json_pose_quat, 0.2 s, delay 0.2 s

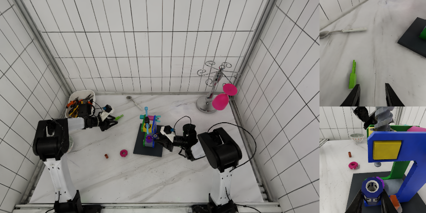R 331 -47 98, 25 95 -17, 97 -25 2, 28. L 480 215 52, 44 -72 -54, -85 -53 0, 36. Camera -126 -65 893, 65 0 -76, 0 -100 -1
{"right": {"position": [0.331, -0.047, 0.098], "rotation": [0.390, -0.600, -0.473, -0.514], "gripper": 0.028}, "left": {"position": [0.480, 0.215, 0.052], "rotation": [0.234, 0.766, -0.427, 0.420], "gripper": 0.036}}

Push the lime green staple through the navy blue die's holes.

{"right": {"position": [0.331, -0.044, 0.094], "rotation": [0.399, -0.600, -0.479, -0.501], "gripper": 0.000}, "left": {"position": [0.506, 0.229, 0.050], "rotation": [0.229, 0.769, -0.404, 0.440], "gripper": 0.037}}
